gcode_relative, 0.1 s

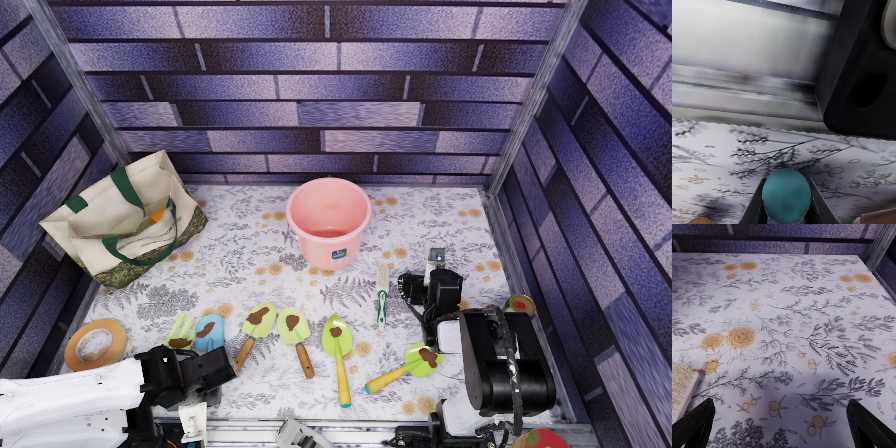R 368 -314 60, 88 -8 -47, -7 -100 3, 94. L 93 206 15, 23 5 -97, -15 99 1, 24. Camera -142 -85 881, 64 1 -77, 1 -100 0

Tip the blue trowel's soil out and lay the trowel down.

T2 G91 G1 X0.2 Y-0.4 Z0.1 A0.0 B0.0 C0.0 S0.0
